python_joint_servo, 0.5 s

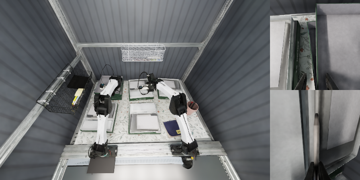R joints 23 141 127 -45 3 -76, 557 -79 81, 48 16 -86, 86 9 50, 7. L joints -10 136 125 -83 -40 -97, 462 335 113, 5 64 -77, 100 -8 0, 29. Camera -46 68 798, 63 0 -78, -1 -100 -1
right.servo_j([0.398, 2.461, 2.220, -0.781, 0.053, -1.323])
right.gripper.move(0.007)
left.servo_j([-0.169, 2.378, 2.189, -1.448, -0.695, -1.687])
left.gripper.move(0.029)

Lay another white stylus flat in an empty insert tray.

right.servo_j([0.399, 2.451, 2.203, -0.766, 0.056, -1.324])
right.gripper.move(0.022)
left.gripper.move(0.030)
